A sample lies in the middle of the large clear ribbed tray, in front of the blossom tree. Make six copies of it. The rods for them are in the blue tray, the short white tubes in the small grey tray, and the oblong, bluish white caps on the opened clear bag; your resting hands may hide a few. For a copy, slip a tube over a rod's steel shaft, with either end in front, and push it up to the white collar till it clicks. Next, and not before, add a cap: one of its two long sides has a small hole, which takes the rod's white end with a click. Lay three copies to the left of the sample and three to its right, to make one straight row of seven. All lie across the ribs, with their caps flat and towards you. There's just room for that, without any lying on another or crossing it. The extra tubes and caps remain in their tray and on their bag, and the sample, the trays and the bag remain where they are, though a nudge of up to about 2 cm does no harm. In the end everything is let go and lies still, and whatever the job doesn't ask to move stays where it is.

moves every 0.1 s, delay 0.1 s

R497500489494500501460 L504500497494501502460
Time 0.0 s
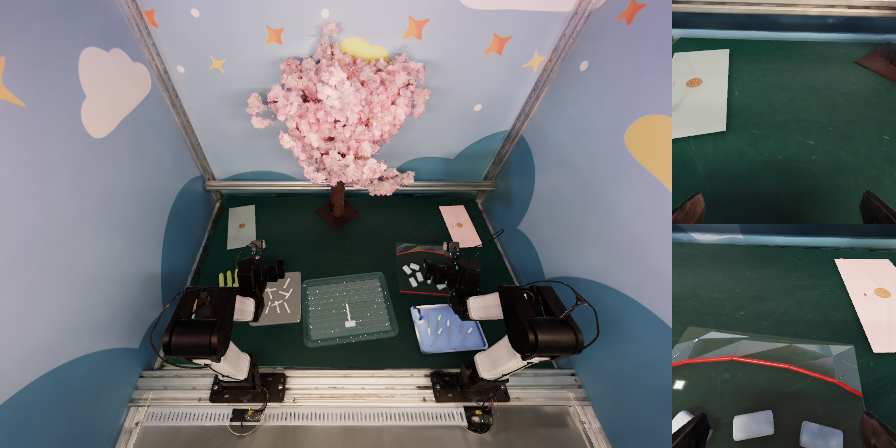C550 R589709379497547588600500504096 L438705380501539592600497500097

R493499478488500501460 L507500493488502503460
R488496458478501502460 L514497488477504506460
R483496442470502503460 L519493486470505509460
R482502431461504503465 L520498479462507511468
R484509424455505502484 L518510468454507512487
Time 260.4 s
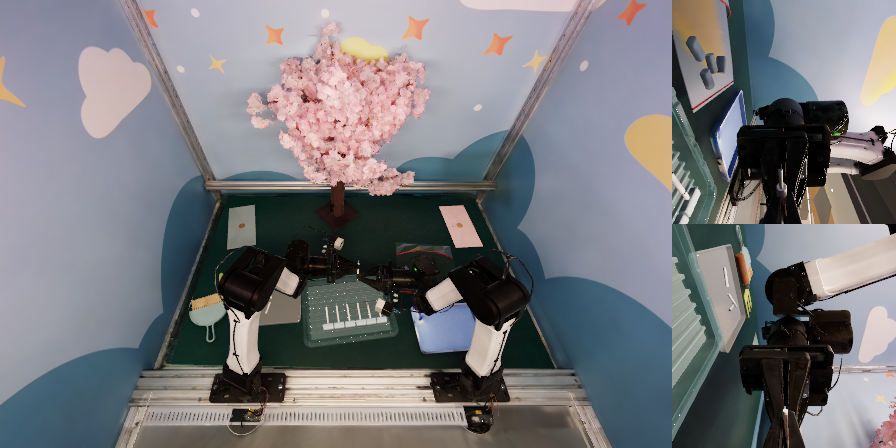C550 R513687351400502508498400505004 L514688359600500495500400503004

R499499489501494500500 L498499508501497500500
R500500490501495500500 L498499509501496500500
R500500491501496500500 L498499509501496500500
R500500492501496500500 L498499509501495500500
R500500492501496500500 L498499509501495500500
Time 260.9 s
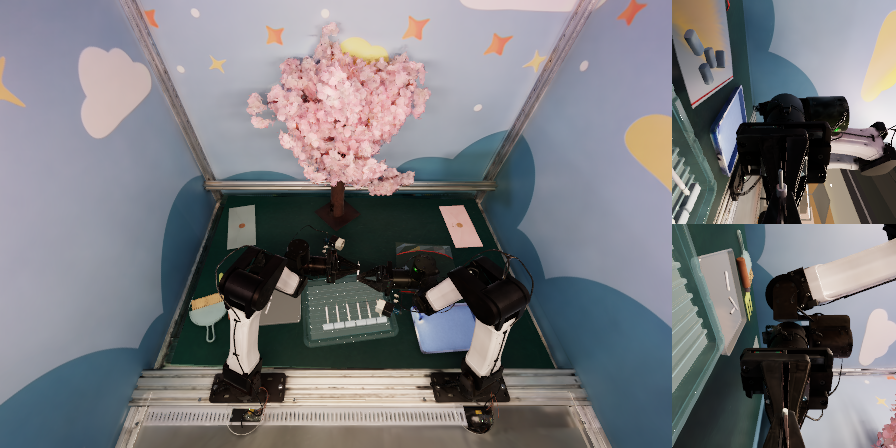C550 R513687350400502506498400505004 L514688359600500492500400503004

R500500492500496500500 L498499509501495500500
R500500492500496500500 L498499509501495500500
R500500493500496500500 L498499509500496500500
R500500493500496500500 L498499509500496500500
R500500493500497500500 L498499508500496500500
R500500493500497500500 L498499508501496500500
R500500493500497500500 L498499508501496500500
R499499493500497500500 L498499508500496500500
R499499493500497500500 L498499508500496500500
R499499494500497500500 L498498508500496500500
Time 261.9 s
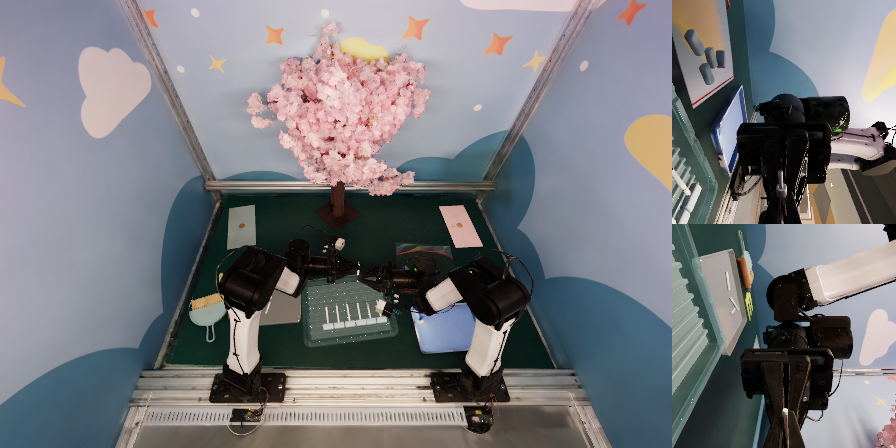C550 R514687350400502506498400505004 L514688359600500492501400503004

R499499494500497500500 L498498508500496500500
R499499494500497500500 L498498508500496500500
R499499496 L498498507501496500500
R500499508500504500500 L501498497
R501499515500508500500 L504498489501505499500
R501499518500510500500 L505498486500507499500
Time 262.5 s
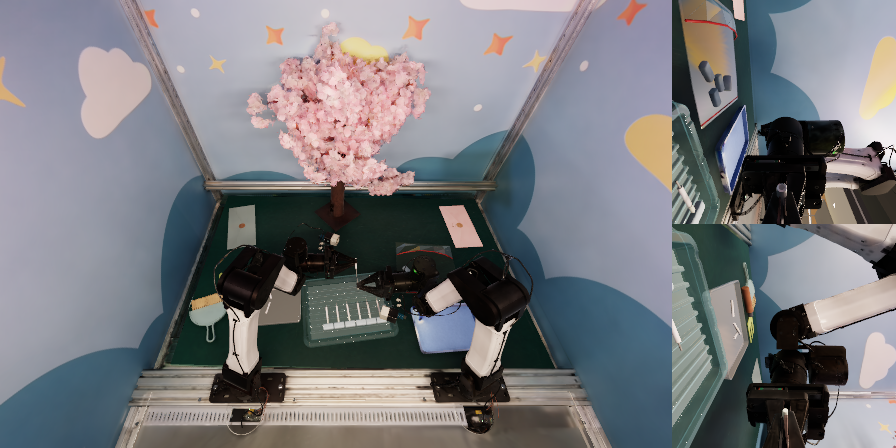C550 R513687344400502494498400504004 L512689365600501502501400503004

R501499518500510500500 L504498487500506499500
R500499516500509500500 L503499488500505500500
R500499515500508500500 L503499489500505500500
R500500514499508500500 L503500489500505500500
R500500514500508500500 L503500489500505500500
R500500513500507500500 L503500489500505500500
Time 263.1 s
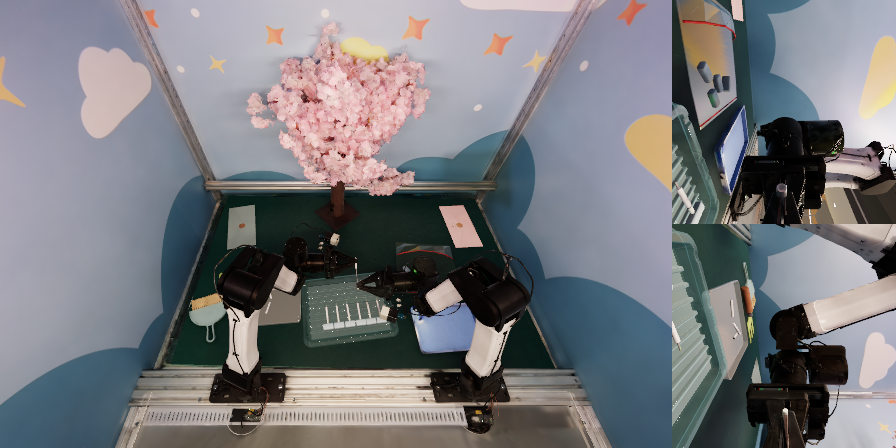C550 R513687344400502494498400504004 L512688365600500502500400503004

R500500513499507500500 L503500490500505500500
R500500505 L499500498
L497499504
R500500496500497500500 L497499506500496500500
R500500496500497500500 L497500506500496500500
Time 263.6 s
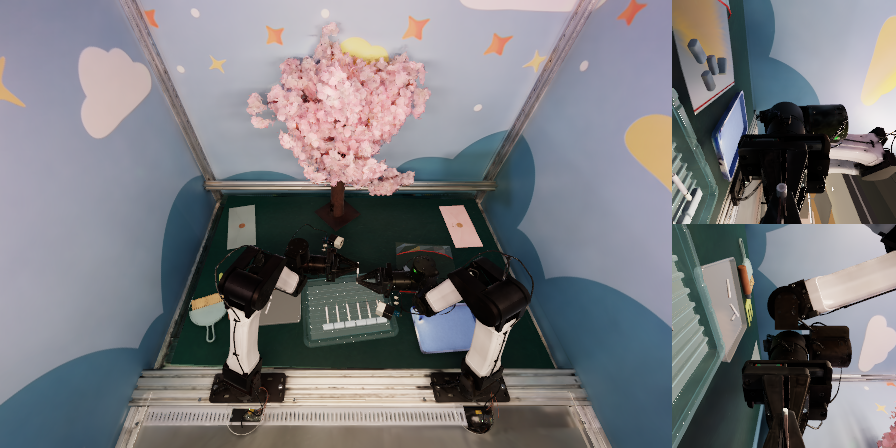C550 R513687348400502504498400504004 L514688360600500494501400503004

R500500496500497500500 L498500503499497500509
R500499496 L500499500498499500509
R500499497 L501499498497500500506
R500500497 L500498499
R500500497 L500498498
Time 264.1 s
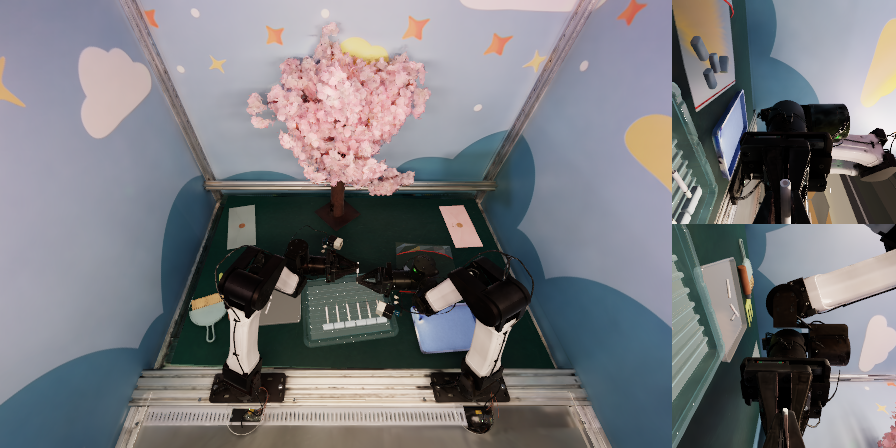C550 R513687348400502503498400504004 L514689360600501495501400504012

R500500497 L500498499
L501497500
L501497500
L501497500
L501497501
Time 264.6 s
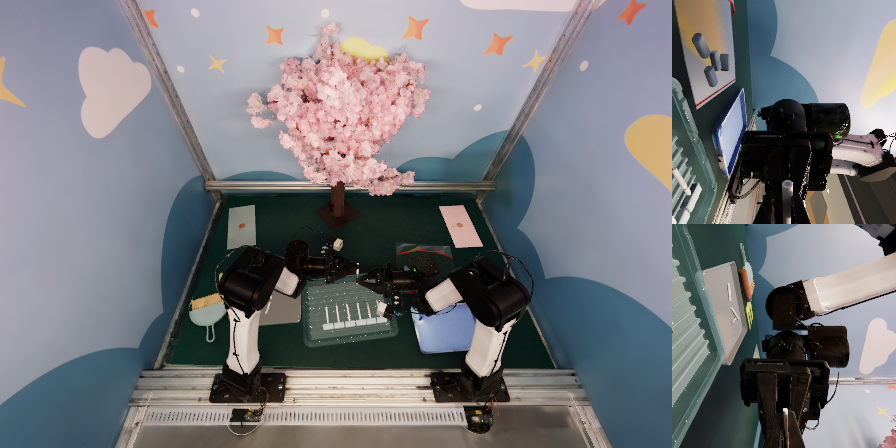C550 R513687347400502502498400505004 L514689360600501495501400506012

L501497501
L501498501
L501498501
hold
hold
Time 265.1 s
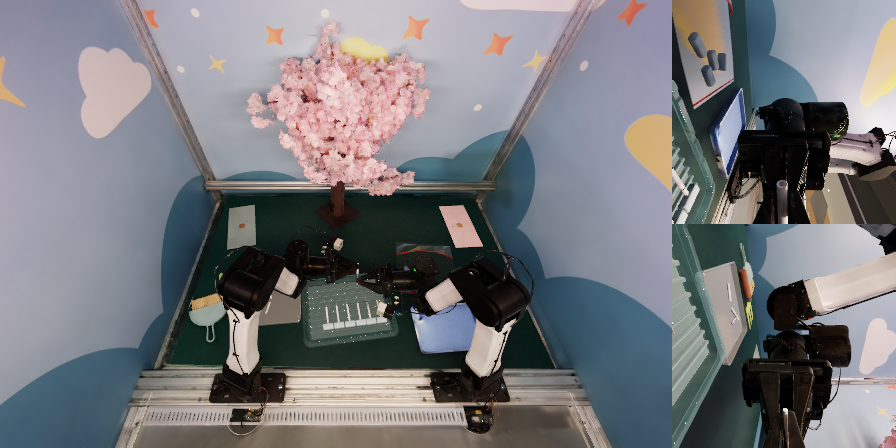C550 R513687347400502502498400505004 L514688359600500495501400505012

hold
hold
L500501501500500500493
L500501501499500500493
hold
hold
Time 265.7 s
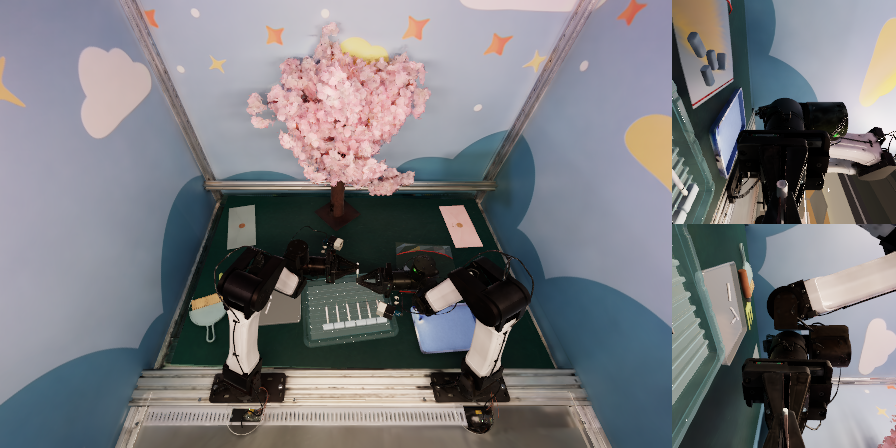C550 R513687347400502502498400504004 L514688359600500494501400506004

L500500497
L499500493500501500500
L499500489
L499500485
L499500485
L499500486
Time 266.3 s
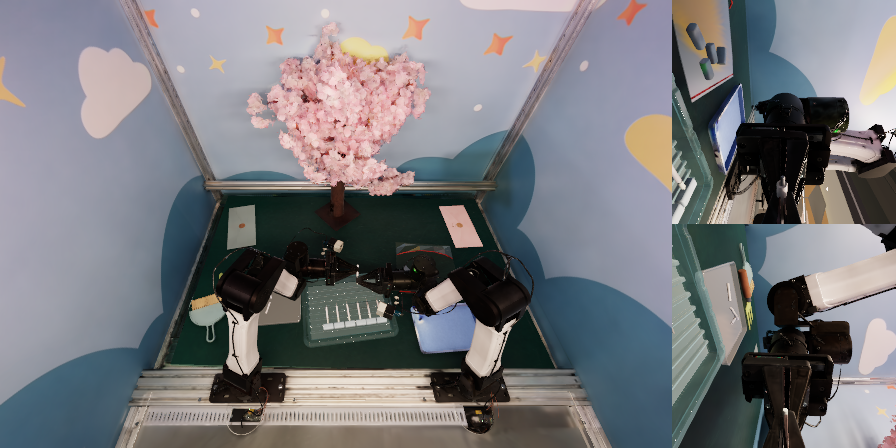C550 R513687347400502501498400504004 L514688357600500494501400506004

L500500490
L500499493
L500499495
L500499496
L500499496
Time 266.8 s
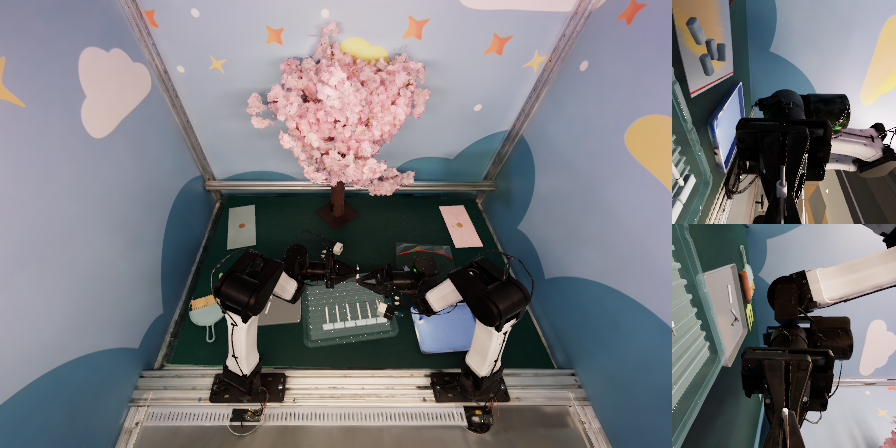C550 R513687347400502501498400505004 L513688355600500495501400507004

L500499496
L500499496
L500500496
L500500497
L500500497
L500500497
L500500498
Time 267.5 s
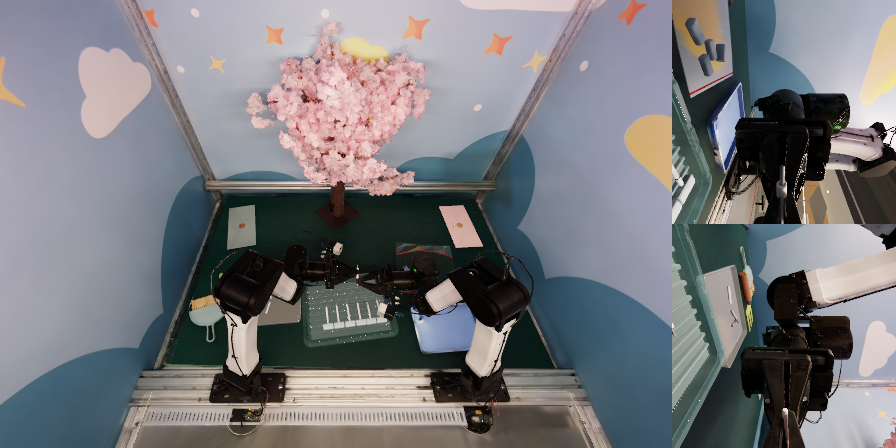C550 R513687347400502500498400504004 L513688355600500495501400506004

L500500498
L500500498
L500500498
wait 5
R503500501500501500540
R506500501500501500540
R518501498500500500525
R530500495 L499501507500496500500
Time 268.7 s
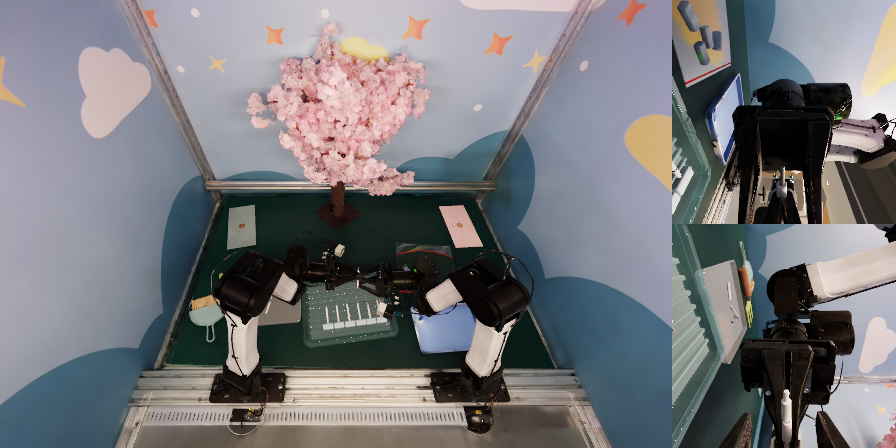C550 R514687348400502503498400505043 L514688352600500491501400506004

R529499493492498499500 L499501509500496500500
R521497491485498498500 L499501508500496500500
R516499490469500495500 L499501507500496500500
R518505493454503493500 L499501506500497500500
R521511497443507491500 L500501505
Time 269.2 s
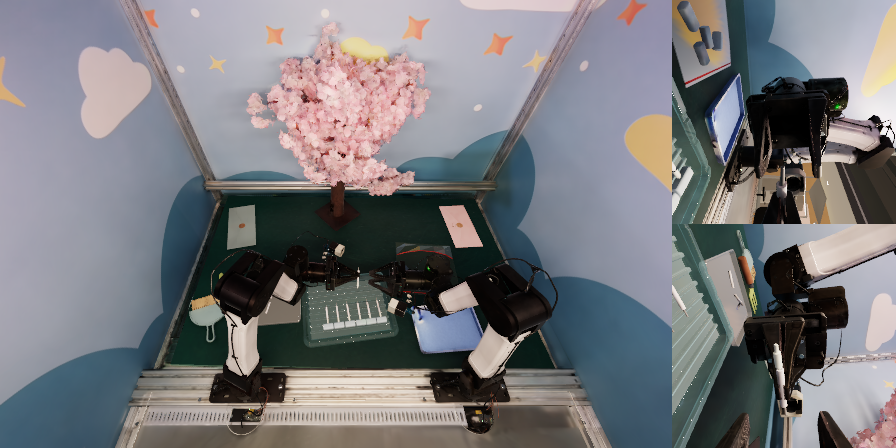C550 R523685349401506511496402518045 L514688352600500491501400506004

R522518500437510490500 L500501503
R521522503434514490500 L500501502
R520521506434517491500 L500501502500499500500
R520520505434520492500
R520519505435522493500
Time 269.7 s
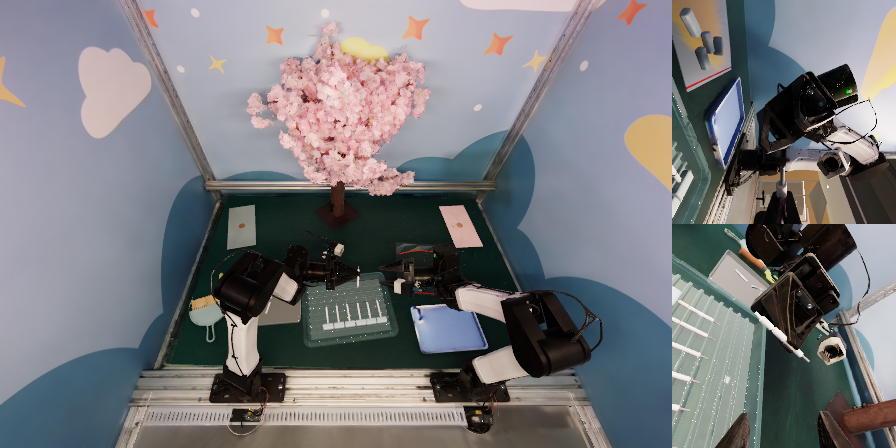C550 R532688353406526520498434575045 L514688353600500493500400506004

R520517505437525493500 L500501501501499500500
R520515506438527494500
R520514506441530494500
R520513506442532494500
R519514507444535494500 L500501500501499500500
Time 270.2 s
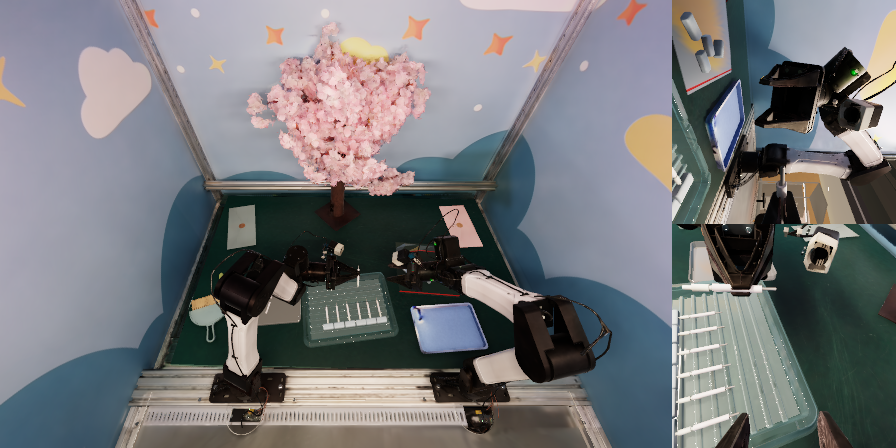C550 R540693359418552525526495596045 L514688354600500494500400505004

R519516507445538494500
R519518508447541493500
R519518508449543493500 L499502499500499500500
R518517509453545492500 L499502499
R517516509455546492500 L499502499500499501500
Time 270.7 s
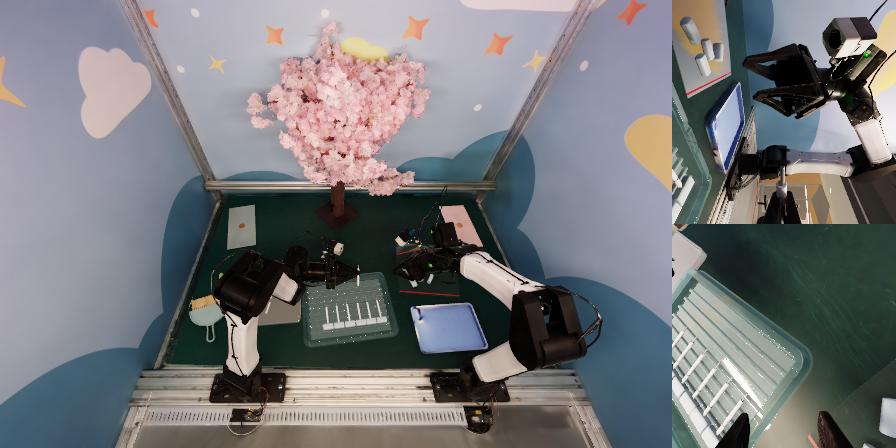C550 R548698364438575524569538561045 L514688354600500495500400504004

R517517508458548491500
R515517508461549490500 L500500500500499500500
R515518508464551488500
R515518508466553487500 L500499500499499500500
R516519508470555485500
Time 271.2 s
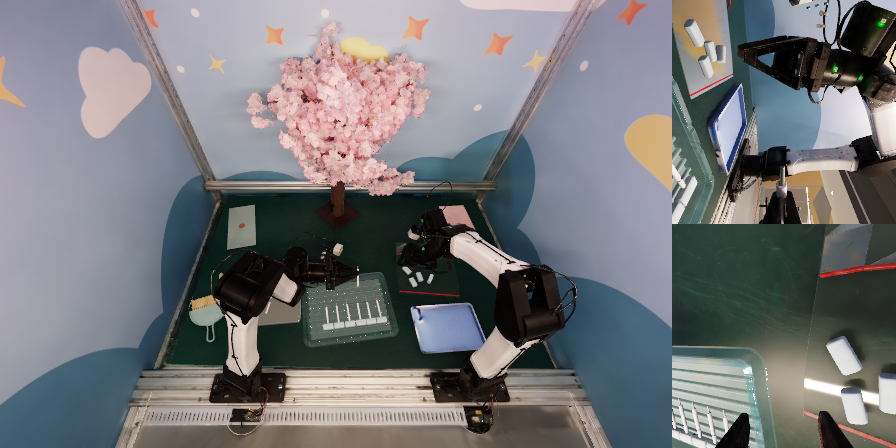C550 R556703370464592517592538492045 L514688354600500496500400503004

R516520507472556484500 L500499500500499500500
R514520504477552484500
R512520502481547484500 L500498500500499500500
R508518498485539487500 L500498501
R505516495488531489500 L500497501501498500500
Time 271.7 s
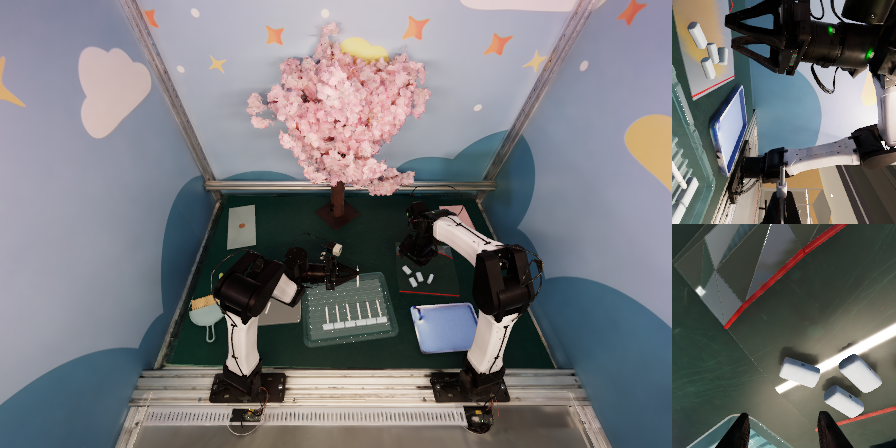C550 R561708376490599507573512433045 L513689354600500498501400504004

R502518494491521493500 L500498501
R500522494493512496500
R498521495495506499500
R497520495496503500500
R496517494496502500500
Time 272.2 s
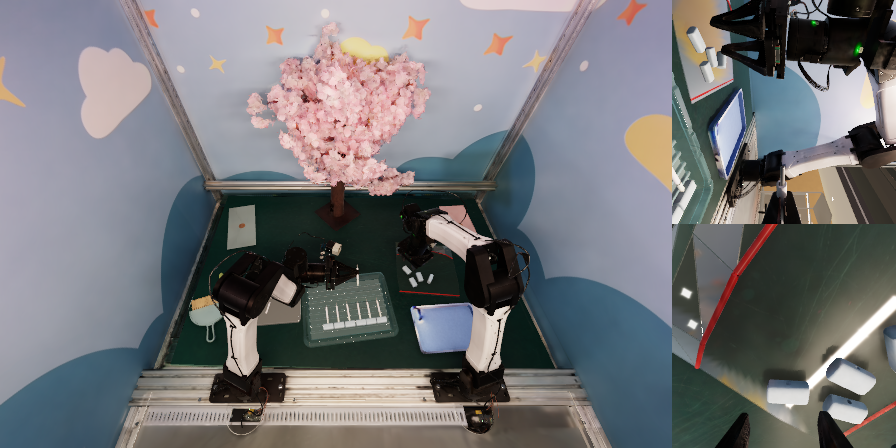C550 R563712376499600503558503419045 L513688355600500500500400503004

R496515494495501500500
R496513494495501501500
R496512494495500501500
R496512494495500501500
R496512493495500501500
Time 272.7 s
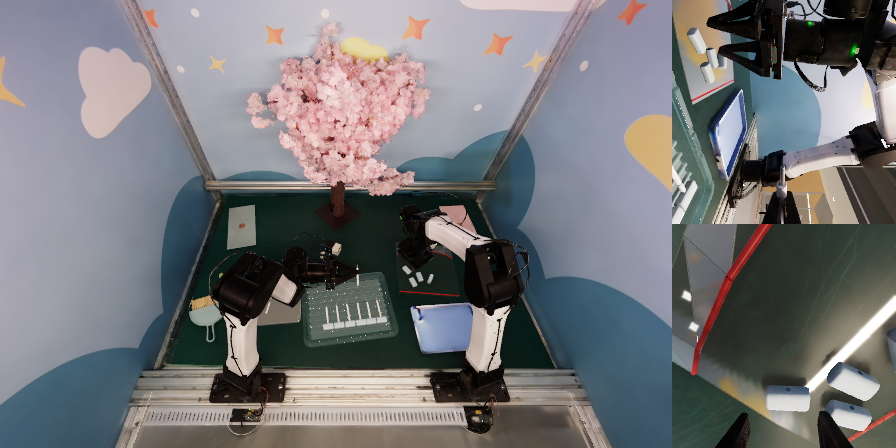C550 R563713376500600503557503418045 L513688355600500500500400503004

R496511494495500501500
R496506495497500501500
R496502496
R497500497
R499499498
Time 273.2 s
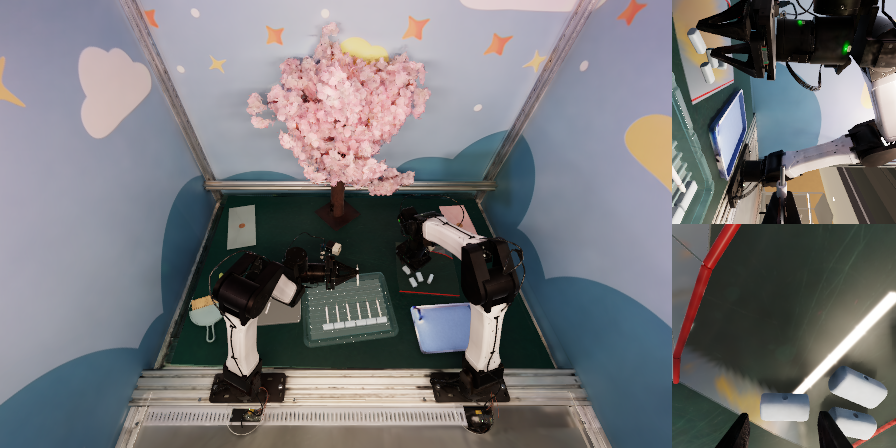C550 R562716375500600500557500418045 L513688355600500500500400503004

R500499498
hold
hold
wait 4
R499501501500502500500
R498504501500503500500
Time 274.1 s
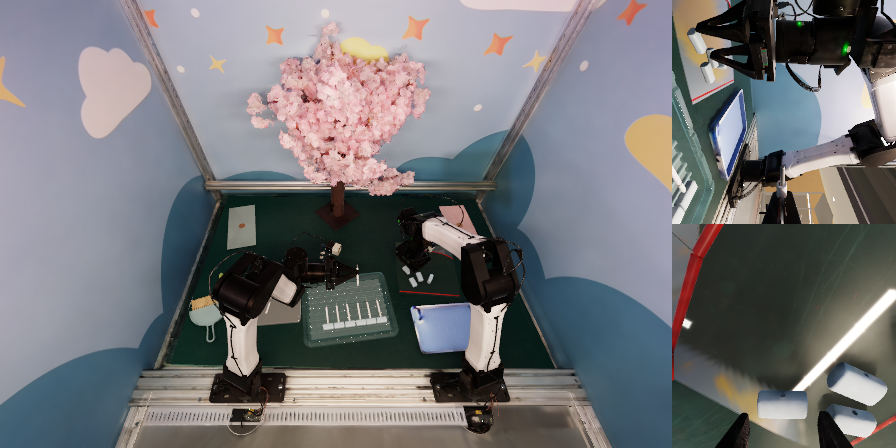C550 R562717374499600499557499418045 L513688355600500500500400503004

R498507502
R498510502
R498510503
R498511502
R498513502
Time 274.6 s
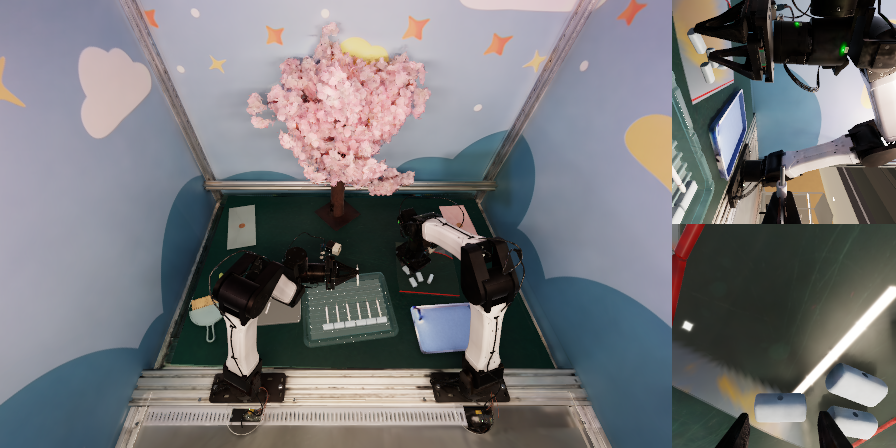C550 R562717374499600499555499416045 L513688355600500500500400503004

R498511502
R497509503
R497506504
R497505504
R498506503
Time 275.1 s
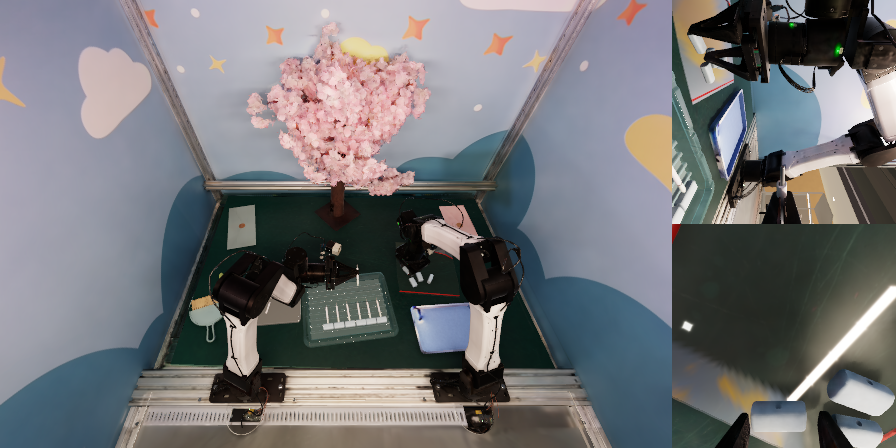C550 R562719373499600499555499416045 L513688355600500500500400503004

R498506503
R498505503
R499503502
hold
hold
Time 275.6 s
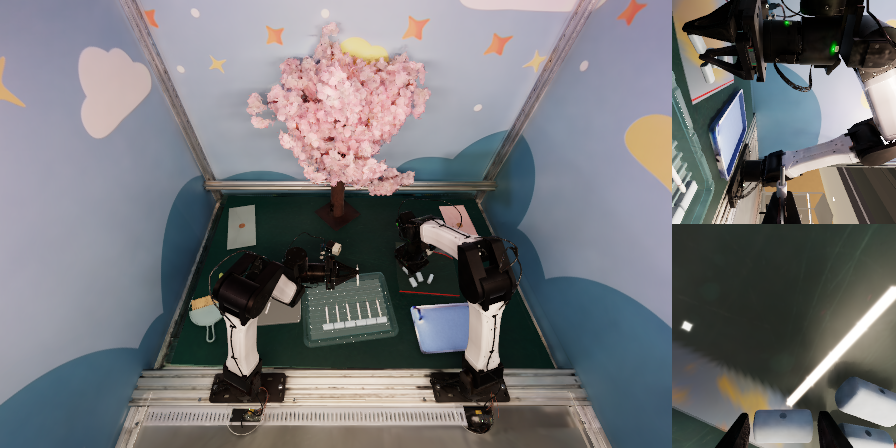C550 R562721374499600499555499416045 L513688355600500500500400503004

hold
hold
R500499500500500500479
R500499500500500500479
R500499500500500500488
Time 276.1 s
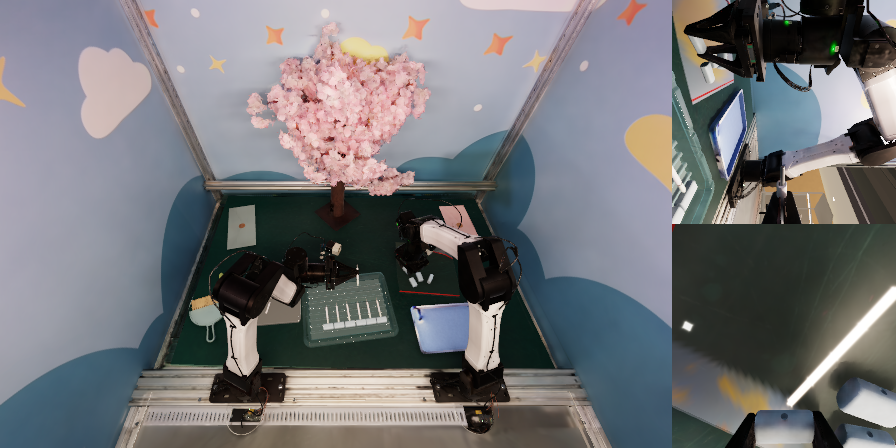C550 R562721374499600499555499416036 L513688355600500500500400503004

R500499500500500500494
R500487500500500500494
R500474500500500500494
R497466497500496506504
R493462495501492513500
R482459481502485524500
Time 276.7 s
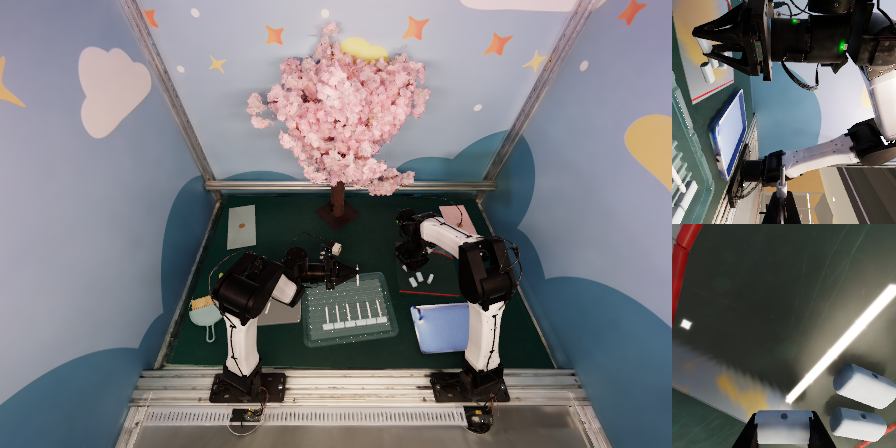C550 R561717374497600497556499417031 L513688355600500500500400503004

R473455471504480533500
R466457462506477539500
R460461461509475542500
R454466463512474545500
R452467465515475546500
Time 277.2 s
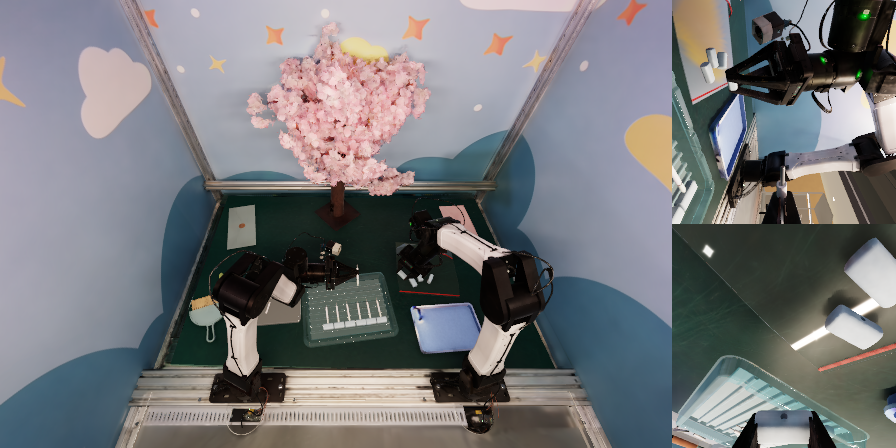C550 R551706360462592494568524431031 L513688355600500500500400503004

R451466467519477547500
R451463468523478548500
R449461469526480549500
R448460470528481550500
R447459471531483550500
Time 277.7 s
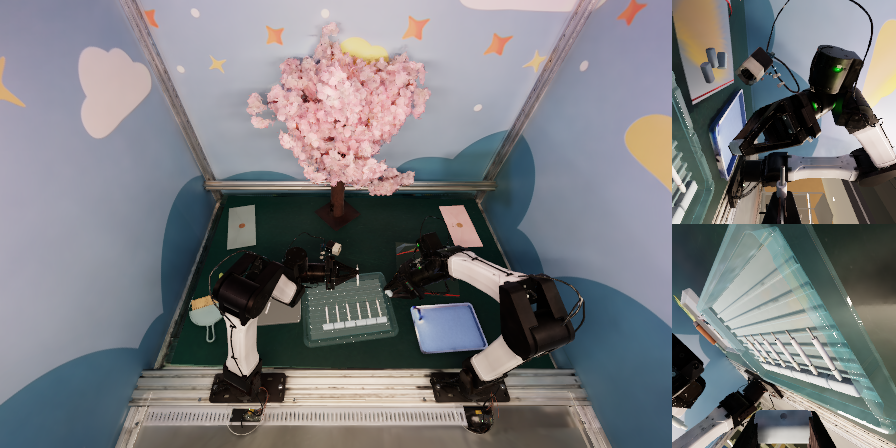C550 R536702343423563491559565452031 L513688355600500500500400503004

R448457473532486551500
R452454479532490548500
R454450484533492547500
R459451487531493543500
R463456486529494540500
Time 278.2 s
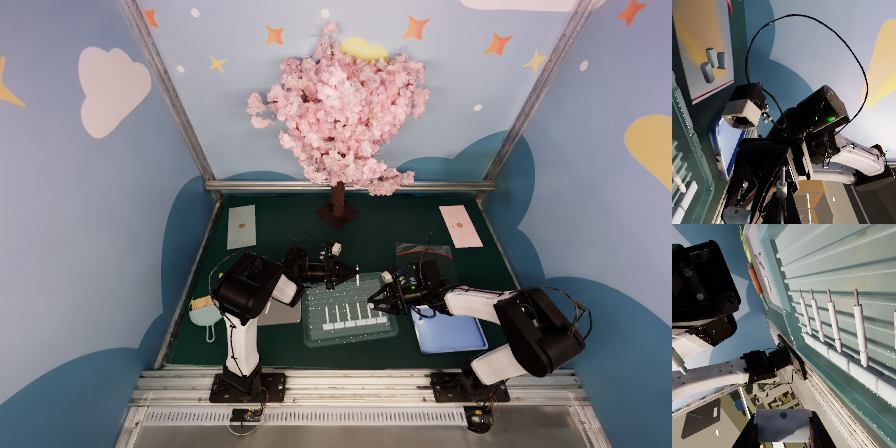C550 R522699334405530492531591473030 L513688355600500500500400503004

R472459493525494534500
R480458502523495529500
R488458507521496524500
R494462509518497519500
R498466508515497514500
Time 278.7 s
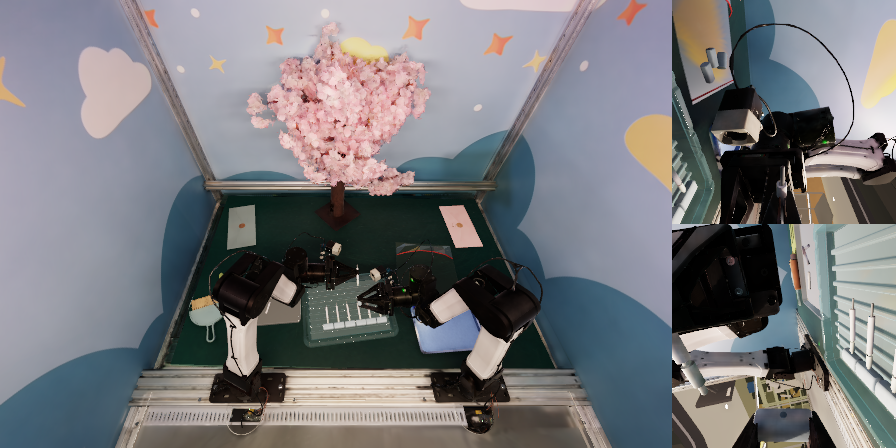C550 R514697335401511492512598483030 L513688355600500500500400503004

R499471508513498510500
R499478505511498507500
R501483504509499505500
R501486503508499505500
R501486503508500504500
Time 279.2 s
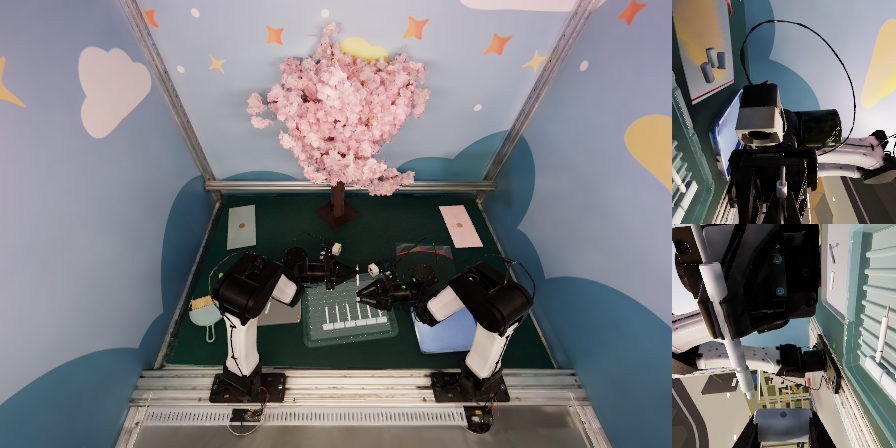C550 R512692336401503490504599490030 L513688355600500500500400503004

R501487504508500504500
R502487504508500504500
R502488503508500504500
R501490502507500503500
R500494500504500502500
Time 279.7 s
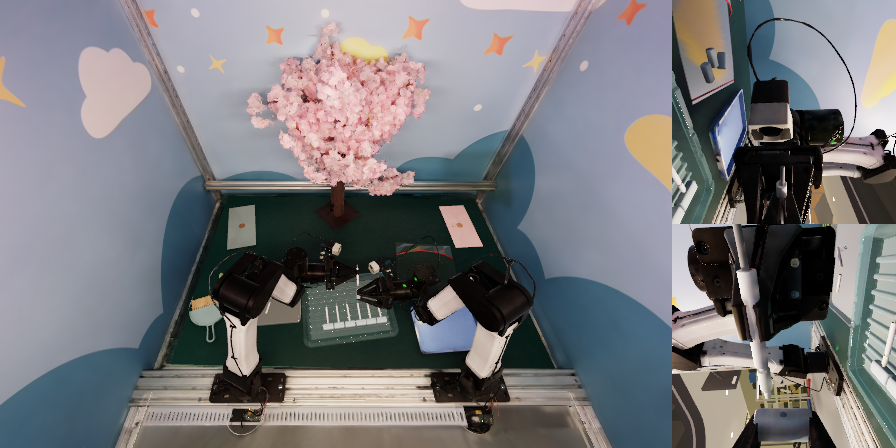C550 R513690337400501490502600493030 L513688355600500500500400503004

R500496500
R500497500
hold
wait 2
R500498503
R500498506
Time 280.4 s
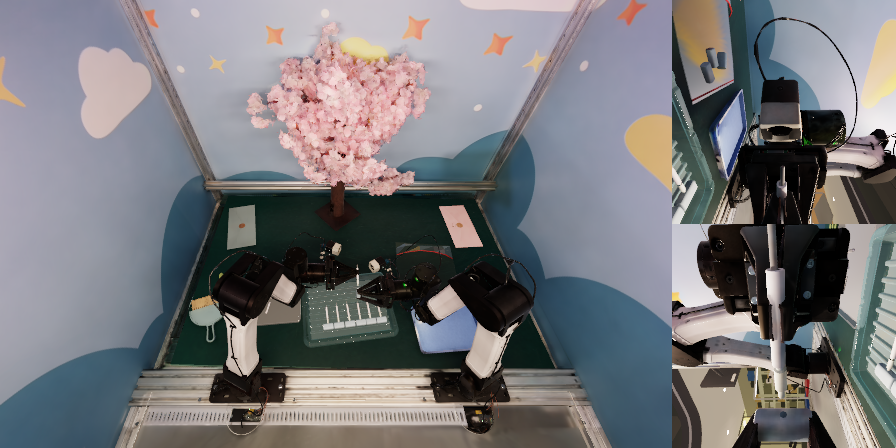C550 R513689337400500490500600496030 L513688355600500500500400503004

R500498509
R501501506
R501503503
R500505500497500498500
R500505500497500498500
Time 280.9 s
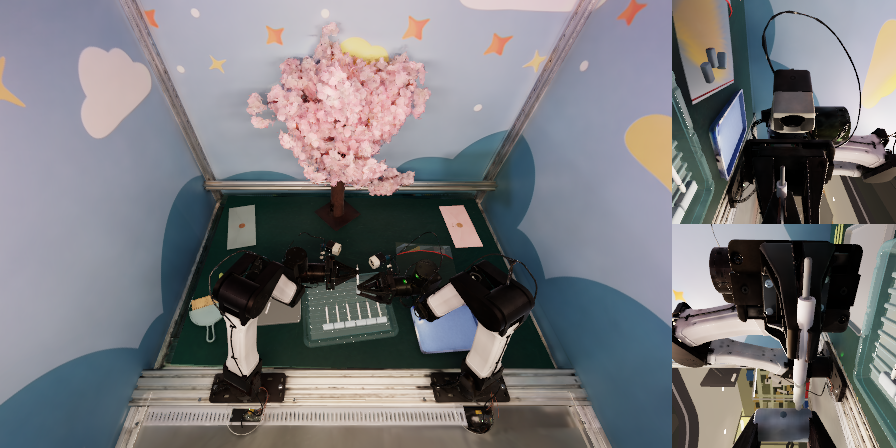C550 R513687339400499491499600499030 L513688355600500500500400503004

R500505500
R500504500
R500503500
hold
hold
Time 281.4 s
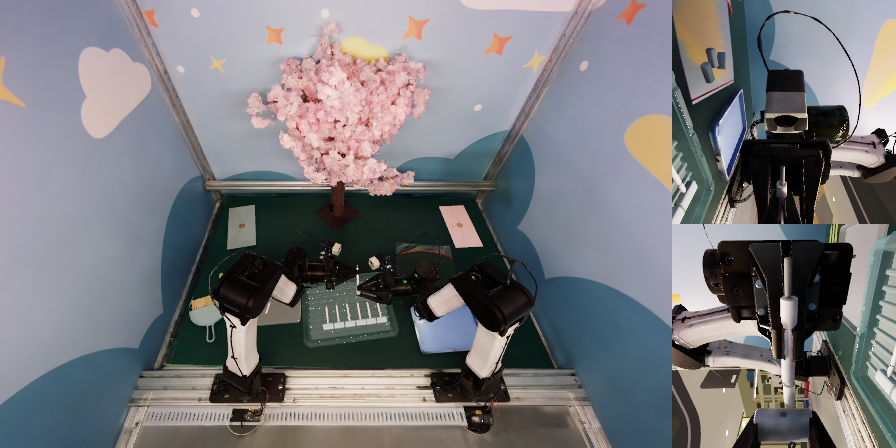C550 R513688339400500491500600497030 L513688355600500500500400503004

hold
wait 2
R500499504501502500500
R500499507501504500500
R500499508500505500500
R500499510500506501500
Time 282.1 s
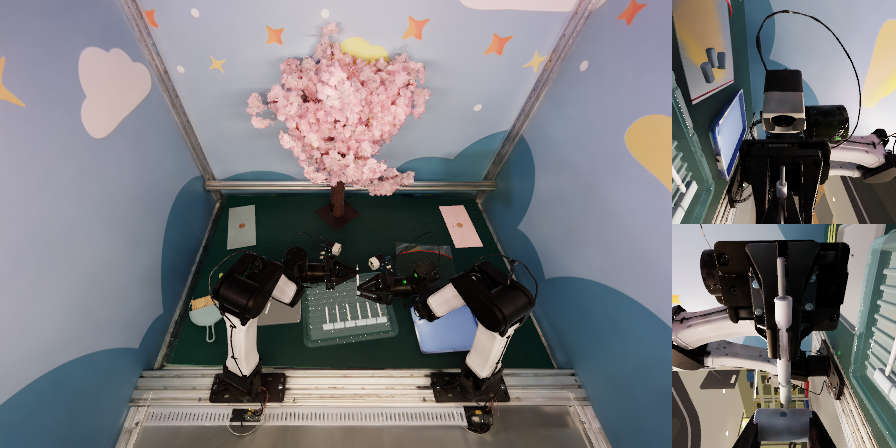C550 R513688340400500491501600497030 L513688355600500500500400503004

R500500512500507501500
R500500513500508501500
R500500512500507500500
R500500511500507500500
R500500510500506500500
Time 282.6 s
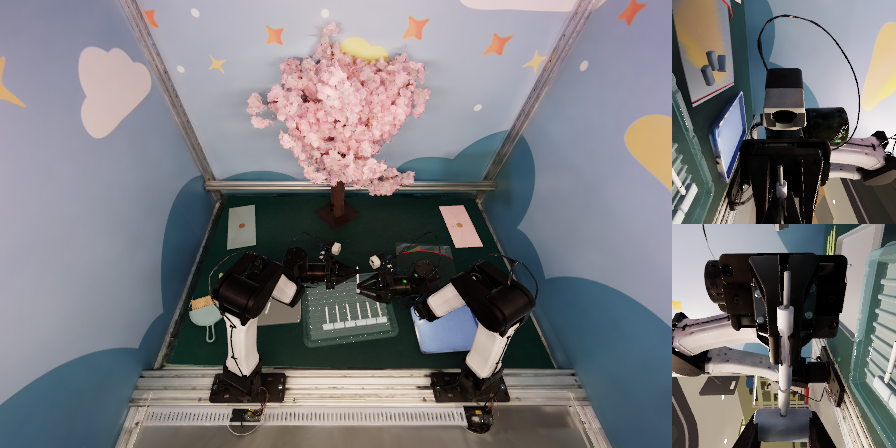C550 R513688341400500494501600497030 L513688355600500501500400503004

R500500509500505500500
R500500509500505500500
R500500509500505500500
R500500508500505500500
R500500507500504501500
R500500503
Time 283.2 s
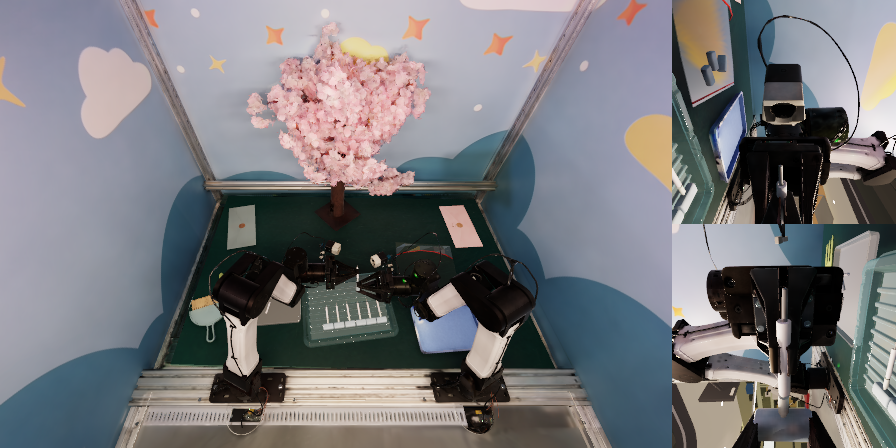C550 R513688343400501498501600497030 L513688355600500501500400503004

R500499503
R500500503
R500500503
R500500503
R500500502
R500500502
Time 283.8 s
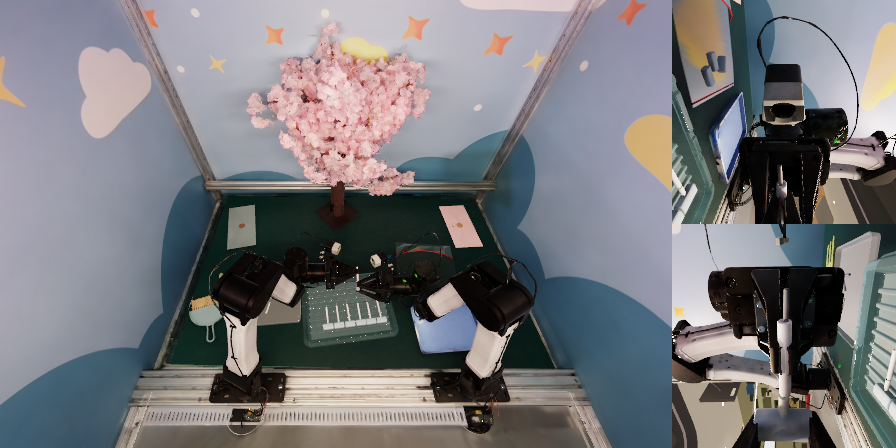C550 R513688343400500498500600497030 L513688355600500501500400503004

R500500502
R500500502
R500500502
hold
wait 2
R502500502500501499517
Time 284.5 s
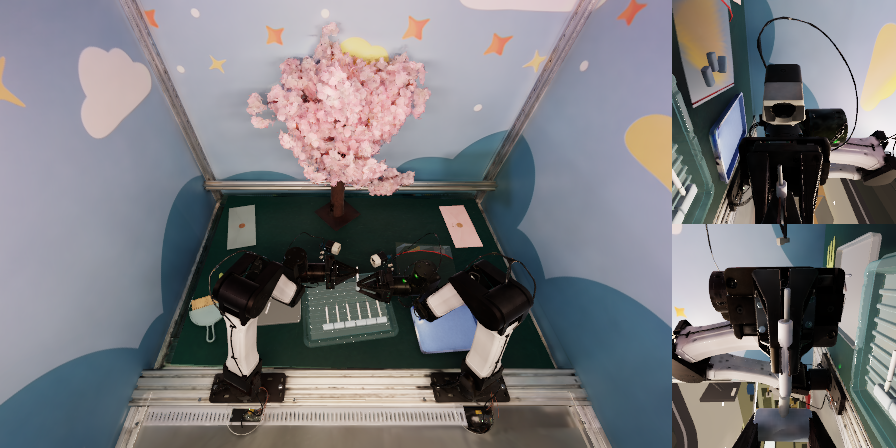C550 R513688343400500498500600497030 L513688355600500501500400503004

R503500502500501499517
R513500500500500499511
R521501490500494499500 L500500504
R534501483500491499500 L498500507500496500500
R544501476500489499500 L497500508500496500500
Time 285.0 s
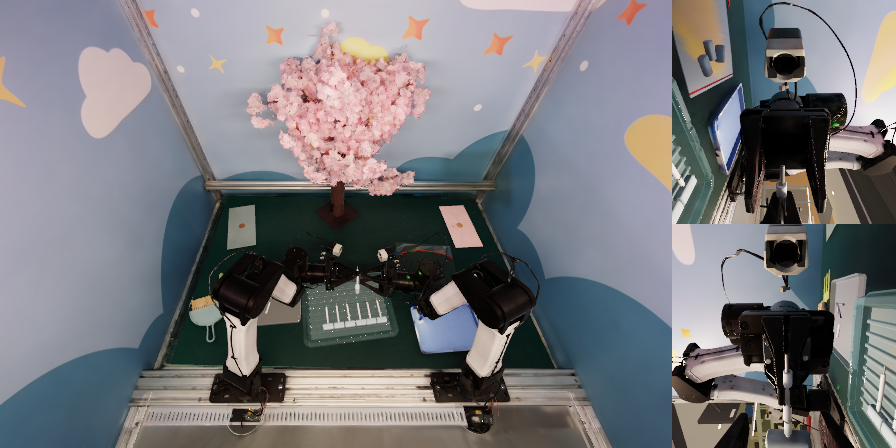C550 R518688351401500511499600497046 L513688353600500497500400503004

R533500470500487499500 L491503506500496507500
R517499467500485500500 L485505504499496514500
R505499466500486500500 L476507496499496526500
R503501467499488499500 L468511491499496536500
R504502469498490499500 L463522486497496544500
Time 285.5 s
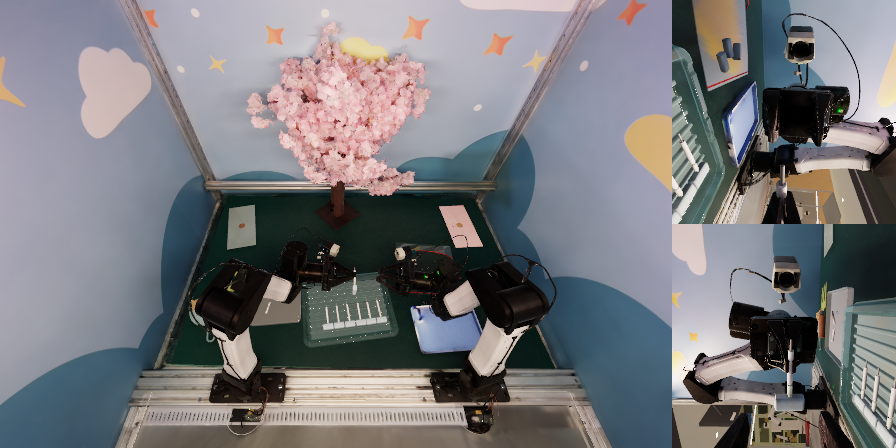C550 R529687351401499515499600499046 L510687352599512498512401503004

R506501473498491499500 L458534480494495552500
R508503475498493499500 L451540473493495559500
R508503475498493499500 L445539467493496563500
R507502475498493499500 L442536463494497565500
R506501476499494499500 L441535461494497565500
